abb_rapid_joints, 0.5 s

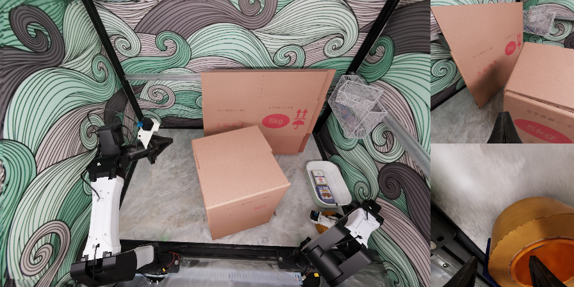R joints -60 66 38 -61 0 -116, 82 -443 54, 2 -2 -100, 83 -55 3, 57. L joints 9 74 89 -46 60 28, 321 203 411, 54 -80 -25, -83 -56 0, 0. Camera -110 38 911, 64 0 -77, -2 -100 -2
T_ROB_R: MoveAbsJ [-59.6,65.9,37.7,-60.7,0.2,-115.9], vmax, fine, tool0;
T_ROB_R: g_MoveTo 57.1;
T_ROB_L: MoveAbsJ [8.7,74.2,88.7,-46.0,60.4,27.6], vmax, fine, tool0;
T_ROB_L: g_MoveTo 0.0;

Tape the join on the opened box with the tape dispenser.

T_ROB_R: MoveAbsJ [-59.0,68.1,33.3,-54.8,0.5,-115.3], vmax, fine, tool0;
T_ROB_R: g_MoveTo 58.1;
